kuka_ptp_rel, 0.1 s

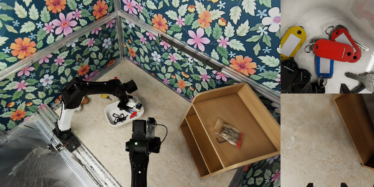R joints 42 83 76 -63 30 6, 292 -155 214, 55 -17 -82, 38 -82 43, 33. L joints -17 119 87 -50 11 55, 395 150 42, 8 -22 -97, -95 -30 -1, 30. Camera 60 -259 1010, 41 37 -83, 67 -74 0

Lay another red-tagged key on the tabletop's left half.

R: GRIP(33.6)
L: PTP_REL {A1 -0.78, A2 -1.95, A3 -0.51, A4 0.05, A5 -0.80, A6 -6.27}
L: GRIP(29.0)
